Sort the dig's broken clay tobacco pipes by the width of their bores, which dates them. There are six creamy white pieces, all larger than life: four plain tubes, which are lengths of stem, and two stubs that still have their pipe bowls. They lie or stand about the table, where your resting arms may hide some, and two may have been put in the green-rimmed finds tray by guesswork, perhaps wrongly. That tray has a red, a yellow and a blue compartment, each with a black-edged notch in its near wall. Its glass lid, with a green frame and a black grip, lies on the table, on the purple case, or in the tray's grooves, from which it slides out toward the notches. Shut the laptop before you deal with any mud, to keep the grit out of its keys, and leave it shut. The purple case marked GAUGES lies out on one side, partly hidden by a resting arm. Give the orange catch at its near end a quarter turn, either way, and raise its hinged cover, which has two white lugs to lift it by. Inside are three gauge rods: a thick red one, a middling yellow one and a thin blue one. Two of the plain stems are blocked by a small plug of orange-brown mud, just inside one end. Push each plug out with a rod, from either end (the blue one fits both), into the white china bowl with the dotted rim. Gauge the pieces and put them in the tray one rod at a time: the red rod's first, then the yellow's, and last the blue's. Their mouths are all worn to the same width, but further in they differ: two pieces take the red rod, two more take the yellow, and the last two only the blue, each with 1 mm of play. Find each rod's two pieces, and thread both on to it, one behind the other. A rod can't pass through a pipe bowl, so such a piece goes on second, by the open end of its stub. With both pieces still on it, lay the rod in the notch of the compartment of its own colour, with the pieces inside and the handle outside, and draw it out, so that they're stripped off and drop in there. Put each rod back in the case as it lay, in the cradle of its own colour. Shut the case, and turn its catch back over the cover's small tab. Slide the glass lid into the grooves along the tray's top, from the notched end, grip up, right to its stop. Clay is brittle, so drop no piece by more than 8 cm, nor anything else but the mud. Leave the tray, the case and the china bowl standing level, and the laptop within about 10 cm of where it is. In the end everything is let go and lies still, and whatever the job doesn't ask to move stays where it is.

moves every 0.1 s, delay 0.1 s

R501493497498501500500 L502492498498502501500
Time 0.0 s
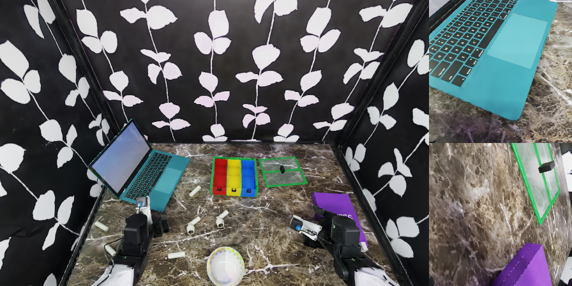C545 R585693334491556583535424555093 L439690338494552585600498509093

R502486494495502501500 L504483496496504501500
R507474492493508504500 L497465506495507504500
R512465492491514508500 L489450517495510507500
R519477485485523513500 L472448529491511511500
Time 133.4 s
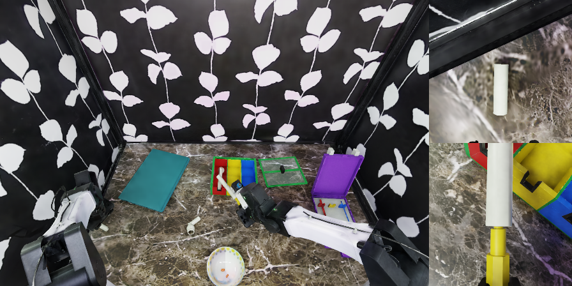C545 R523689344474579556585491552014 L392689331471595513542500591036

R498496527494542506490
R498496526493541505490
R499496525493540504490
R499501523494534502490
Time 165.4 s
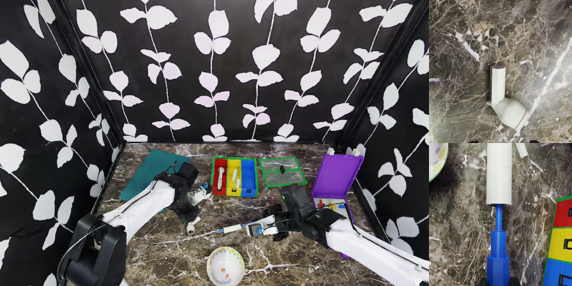C545 R532680324436572528482451585014 L474688334512599508566498425036

hold
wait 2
L505509506502502499500
L510518513503503498500
L513530516503504499500
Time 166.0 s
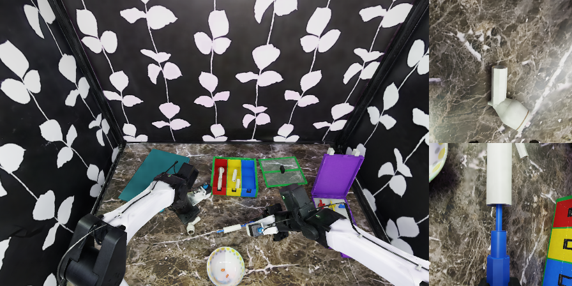C545 R532680324436572528482451585014 L474689335512599509566499425036

L514541517502505499500
L510546511500504500500
L507543505499504500500
L506533503500503500500
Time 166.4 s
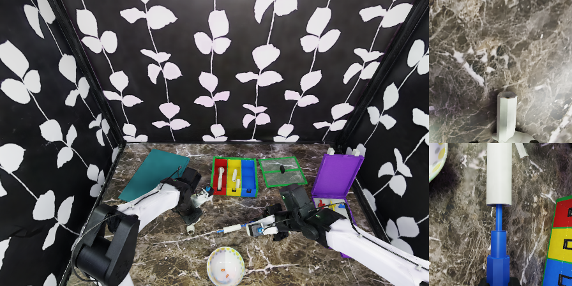C545 R532680324436572528482451585014 L476700338513599510565500424036

L505526502500503500500
L505518501
L504513500499503500500
L504510499498503500500
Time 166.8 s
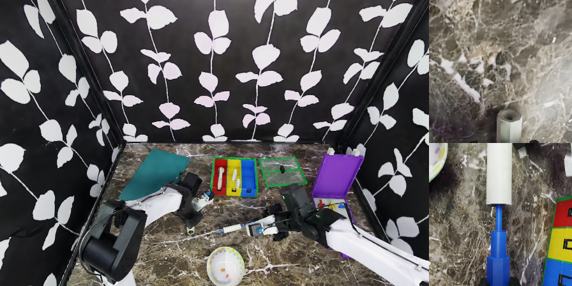C545 R532680324436572528482451585014 L476705339513598511565500424036

L503510498498503500500
L503510497497503501500
L503510497497503501500
L502509496497502501500
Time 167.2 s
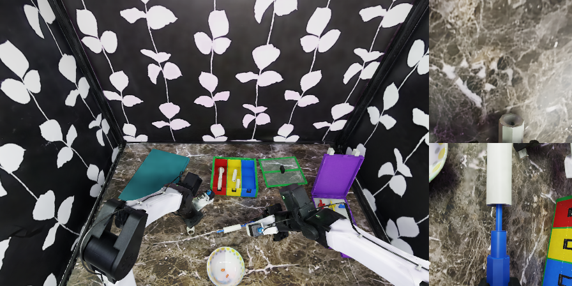C545 R532680324436572528482451585014 L477706339513598511564500424036

L502504498
hold
hold
hold
L501499500500500499464
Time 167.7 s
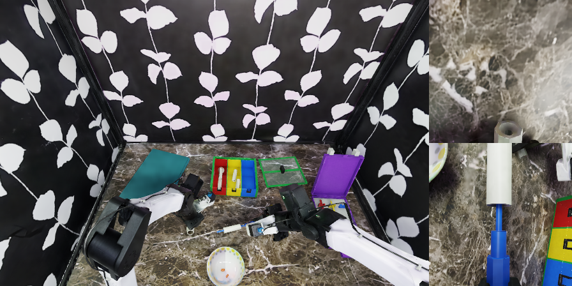C545 R532680324436572528482451585014 L477708338512599509563500423036

L501500501500500499464
L501499501500500499484
L501499501500500500484
L500499501500500500484
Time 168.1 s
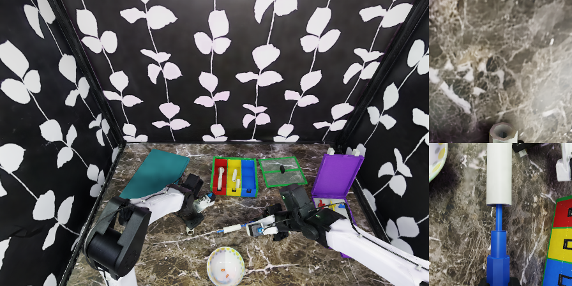C545 R532680324436572528482451585014 L477708338513599509563499422017

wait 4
L498489500500499501490
L496479499500499502490
L494466500506500506490
L491455499511500510490
L491443493524503516490
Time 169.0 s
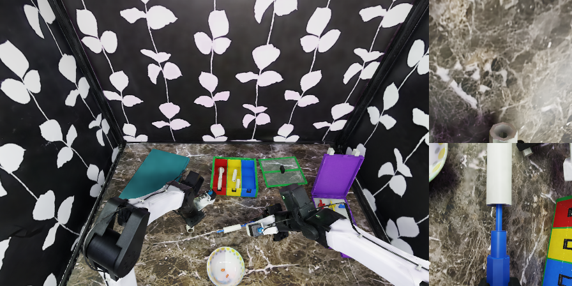C545 R532680324436572528482451585014 L477704339511599510563501422017

L492436490535504520490
L492438483540505523490
L490444481542504524490
L489452485544503523490
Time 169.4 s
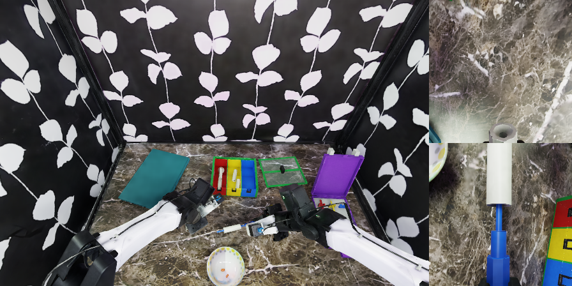C545 R532680324436572528482451585014 L480686332499592539550534420017

L490457486546502522490
L492463486547502520490
L495465487549502518490
L497473485548503517490
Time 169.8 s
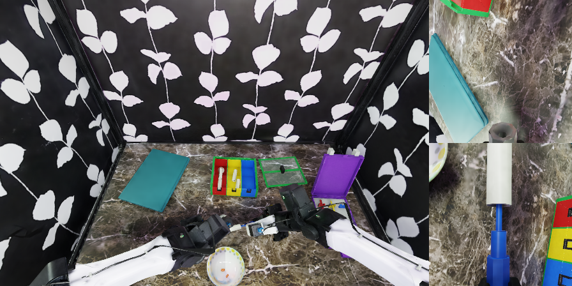C545 R532680324436572528482451585014 L482677322491569572526572435017

L499477483548504516490
L504483484542504513490
L508487486537504509490
L514490495525501502490
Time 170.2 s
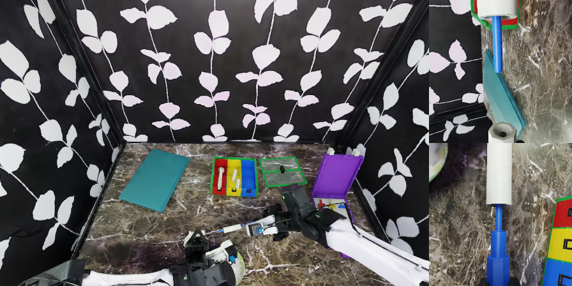C545 R532680324436572528482451585014 L484678314495535593501594465017

L517492502516498496490
L513487505510496492490
L506486504508496492490
L500484503507496492490
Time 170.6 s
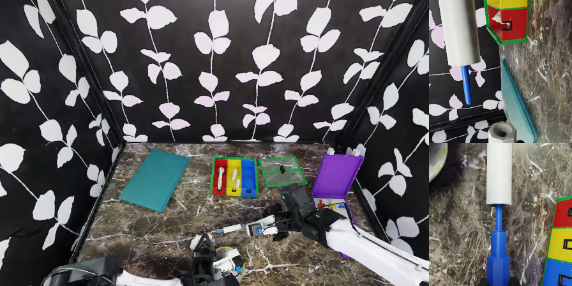C545 R532680324436572528482451585014 L490680313498524597495597476017

L498485503506496494490
L496487502506496495490
L496488502505496495490
L496490501505496496490
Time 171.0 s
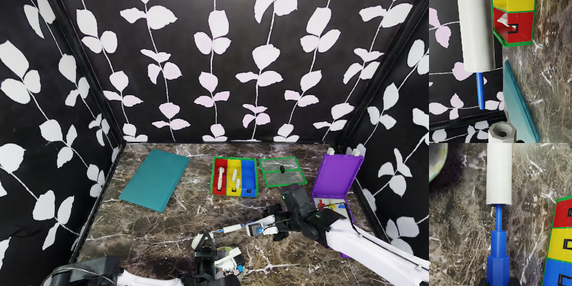C545 R532680324436572528482451585014 L491679314498522598497598478017

L497492501503497497490
L498495500502498497490
L499497500
hold
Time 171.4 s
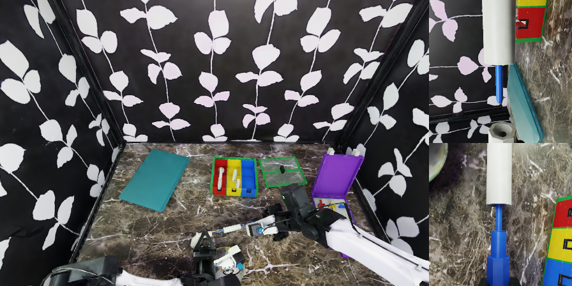C545 R532680324436572528482451585014 L490677314495518598500598482017

hold
hold
hold
hold
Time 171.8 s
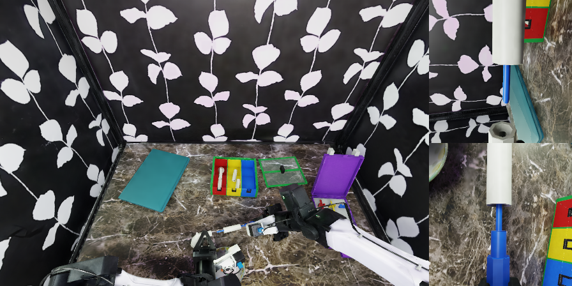C545 R532680324436572528482451585014 L490676314495518598502598482017

hold
L504502500
L508502499500501499490
L510503500
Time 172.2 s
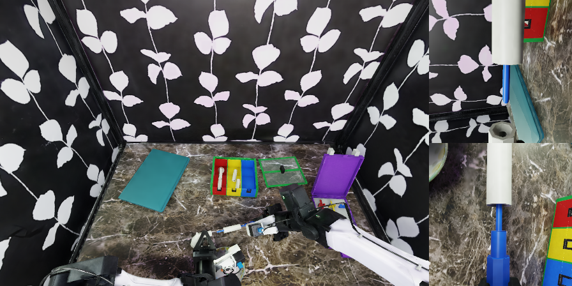C545 R532680324436572528482451585014 L490676314495518598502598482017

L510505501
L508505501
L506503500
L504502500
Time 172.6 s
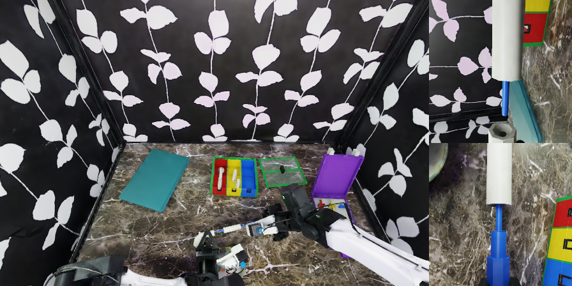C545 R532680324436572528482451585014 L492676314495518598503598482017

L503503500
L503503500
L503503500
L502503499
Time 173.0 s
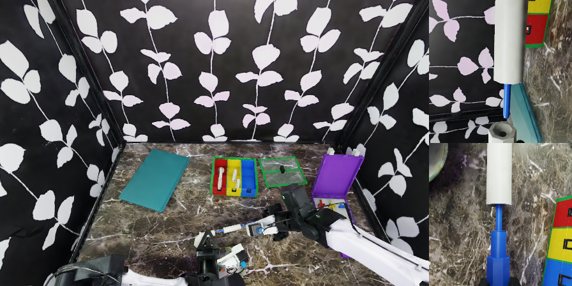C545 R532680324436572528482451585014 L492677314495518598504598482017

L502502499
hold
hold
hold
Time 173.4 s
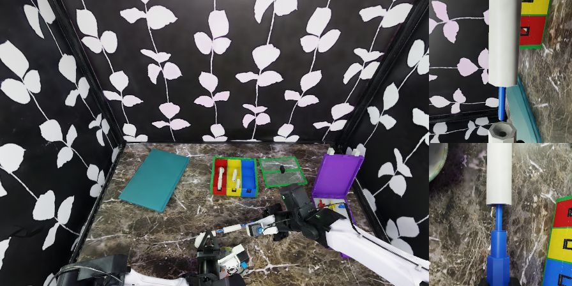C545 R532680324436572528482451585014 L493677314496518598503598482017

hold
L503500501
L506500502
L509501503
L510500503499500501490
L509500503
L511500503
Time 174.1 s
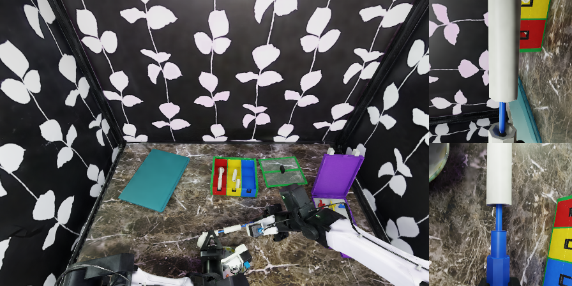C545 R532680324437572528481451585014 L495677315495518598501598482017

L509500502
L508500501
R498498500 L507499500499502496490
R498498500 L507499500499502496490
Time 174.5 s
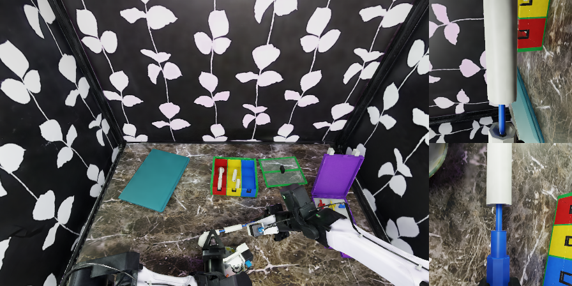C545 R533681324437573528482451585014 L496678315493517598499599483017

R498498500 L507499500499502496490
R498498500 L507499500499502496490
R498498500 L507499500499502496490
L505499500499501497490
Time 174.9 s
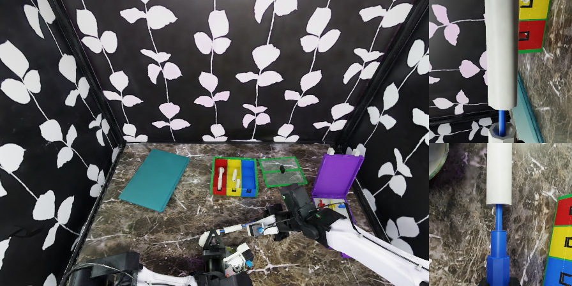C545 R532680324436572527481451585014 L497677315494518598501598483017

hold
R502500502
R502500502 L498502500
R502500502 L498502499
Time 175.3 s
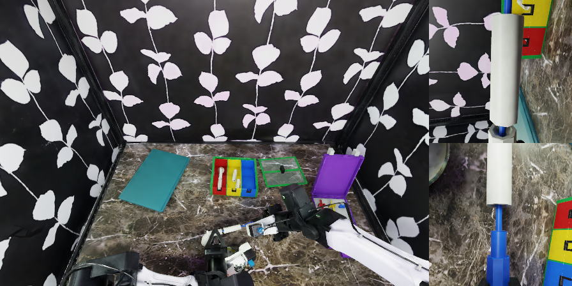C545 R531680324436572527481451585014 L498677316496518598504598482017

R502501502 L498502499
R502500502 L498502500
R502500501 L498502500
R502500501 L498502500
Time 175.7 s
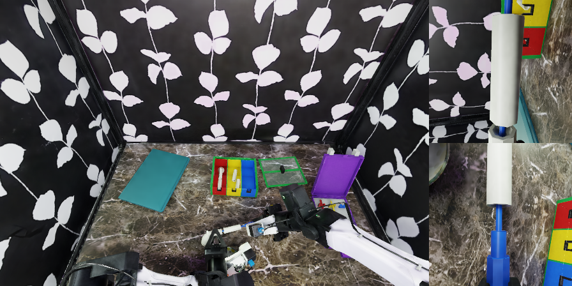C545 R531680324436572527481451585014 L498677316496518598504598482017

L498502500
L498501500
L498501500
L498501500
L504501501500500502507
L509501502
L514500504
L517498505
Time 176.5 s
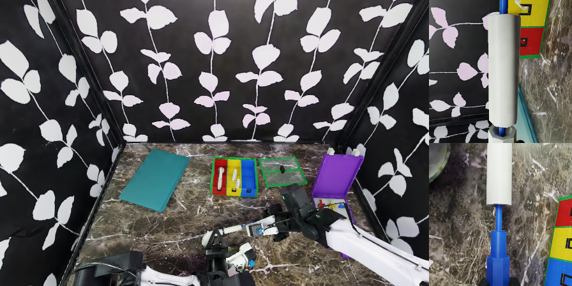C545 R532681324437573527481452585014 L499678316495518598502598482017

R498498501 L513497504
R498497501 L509496503
R498497501 L506496502
R498497501 L506496502500501497500
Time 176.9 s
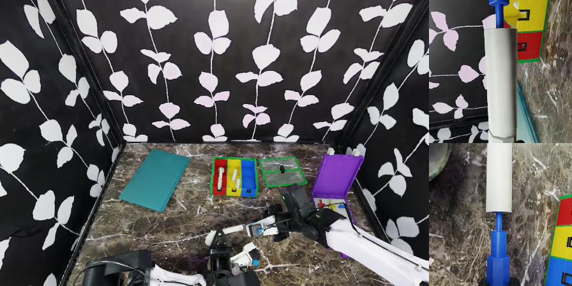C545 R532681324437573527481452586014 L501678316494518598499598482017

R498497501 L506496502500500497500
R498498501 L505496502500500496500
R498498500 L505497501500501496500
R498499500 L504498500500501497500
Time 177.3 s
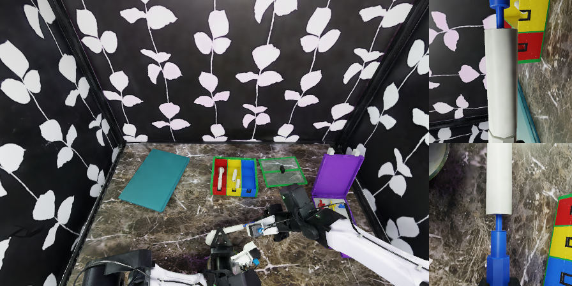C545 R532681324437573528481451585014 L502678317494518598500598482017

L504498500
L503499500
L503499499
L503499499
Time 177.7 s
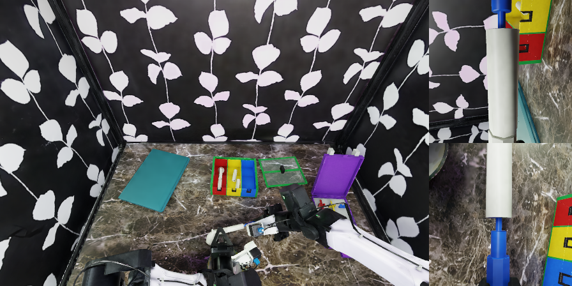C545 R532680324437572528482451585014 L502678317494518598500598482017

L503500499
L503499499
L502499499
L502499499
L502499499
L502499499
L502499499
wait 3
L501499500500500498519
L501499500500500499519
R500501498 L497500501500499501512
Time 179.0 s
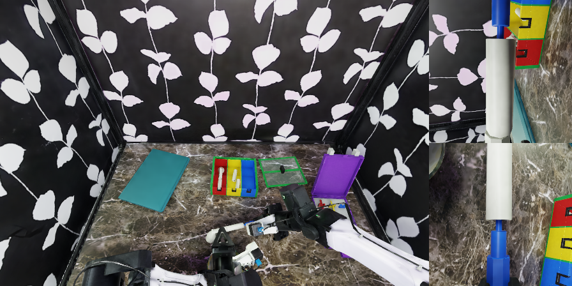C545 R531679325436571529483449584014 L505677316498519598504598481030

R503506494497499497490 L488502505501496505500
R505508493496499496490 L486502505501496506500
R505508493496499497490 L487502504501496506500
R504507494497499497490 L488502502501497506500
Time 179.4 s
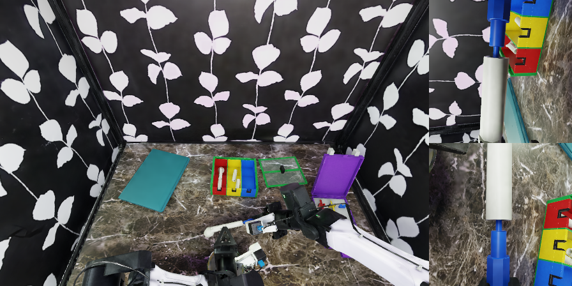C545 R531679326435570530483448584014 L506677316499520598507598481036

R503505495498499498490 L491502500501498506500
R502503497 L488500488501497504500
R501502499 L485499477501496502500
L489493467500497499500
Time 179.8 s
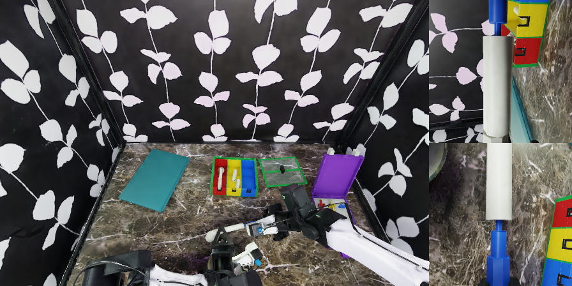C545 R532680324436572528482451585014 L502678315495519598502598481036

L494488461500498497500
L486479468495496500500
L478468475491494502500
L468450486483491499500
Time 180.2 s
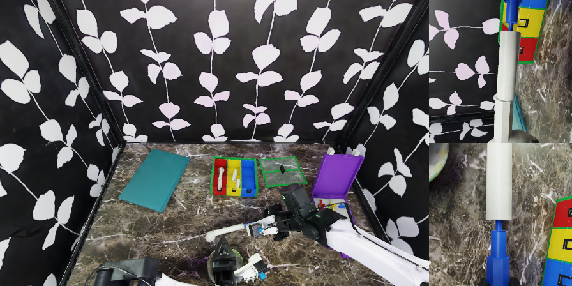C545 R532680324436572528481451585014 L504673306496521598509597479036

L461440495477489496500
L452450502471487489500
L449467505467486485500
L451492504463488485500
